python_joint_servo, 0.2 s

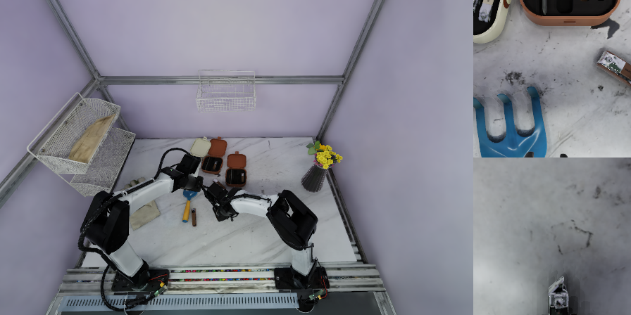R joints 51 108 69 -34 8 23, 261 -6 19, 27 13 -96, 46 -89 1, 10. L joints -28 99 69 -33 -8 -12, 374 129 83, 45 -10 -89, -23 -97 -1, 16. Camera -119 -56 883, 63 -1 -78, -1 -100 0
right.servo_j([0.897, 1.885, 1.201, -0.601, 0.139, 0.397])
right.gripper.move(0.010)
left.servo_j([-0.484, 1.730, 1.203, -0.578, -0.131, -0.216])
left.gripper.move(0.016)

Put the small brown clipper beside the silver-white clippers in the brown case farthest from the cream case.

right.servo_j([0.875, 1.873, 1.261, -0.677, 0.140, 0.405])
right.gripper.move(0.000)
left.gripper.move(0.015)
